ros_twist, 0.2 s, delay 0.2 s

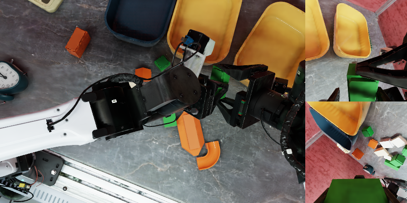R 320 -73 194, 26 74 -62, -76 -24 -60, 63. L 314 -59 190, 59 -60 -54, -23 -76 60, 49. Camera 154 22 743, 14 4 -99, 36 -93 2

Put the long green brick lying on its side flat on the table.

right_twist: {linear: {x: 0.002, y: 0.002, z: 0.002}, angular: {x: 0.00, y: 0.00, z: 0.00}}
right_gripper: {position: 0.022}
left_twist: {linear: {x: -0.001, y: -0.003, z: -0.002}, angular: {x: 0.00, y: 0.00, z: 0.00}}
left_gripper: {position: 0.050}
